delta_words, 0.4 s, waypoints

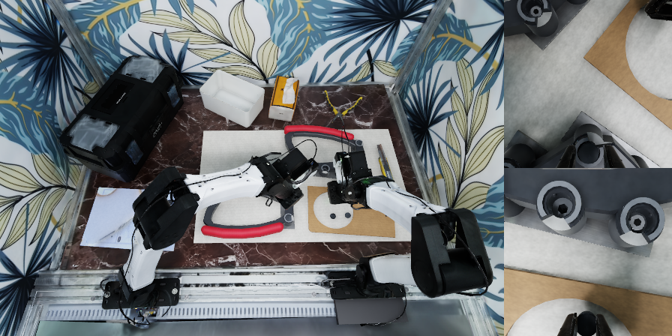R 262 854 396, -5 92 39, 99 0 12, 16. L 111 820 376, 35 91 24, 57 0 -82, 24. Camera 887, -1 87 49, 100 1 0

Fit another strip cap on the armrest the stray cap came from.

R right 19 up 31 away 49 ccw 17 close 15 L left 7 down 4 near 5 tipnear 9 tipleft 14 close 1
